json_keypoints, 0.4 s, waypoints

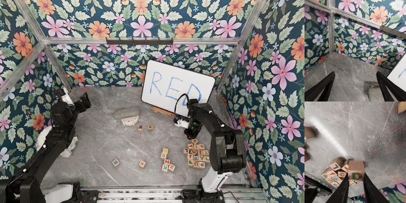R 294 -279 82, -3 0 -100, 82 -58 -2, 29. L 410 323 282, 98 11 -15, 15 -95 29, 93. Camera -117 -56 895, 63 -1 -78, -1 -100 0
{"right": {"points": [297.3, -279.1, 201.7, 274.0, -265.3, 82.2, 313.9, -293.5, 81.2]}, "left": {"points": [291.9, 310.1, 299.5, 418.1, 269.6, 298.1, 401.7, 376.1, 265.5]}}

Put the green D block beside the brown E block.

{"right": {"points": [341.7, -177.5, 202.9, 335.1, -168.7, 83.0, 342.6, -187.2, 82.9]}, "left": {"points": [291.8, 310.1, 299.6, 418.1, 269.7, 298.3, 401.6, 376.2, 265.7]}}
